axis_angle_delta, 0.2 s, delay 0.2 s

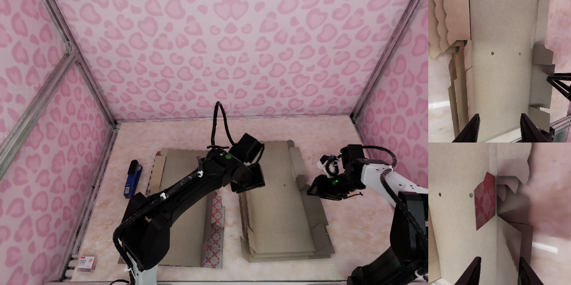R 319 -263 65, 21 43 -88, -1 -90 -45, 38. L 318 -42 158, 23 -43 -87, 2 -90 45, 43. Camera -100 65 897, 63 2 -78, -3 -100 -5

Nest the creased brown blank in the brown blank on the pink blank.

right position: 0.4 -0.1 0.6; rotation: -0.08 -1.00 0.04 1.5; gripper: 3.8
left position: 0.0 0.0 0.0; gripper: 4.4
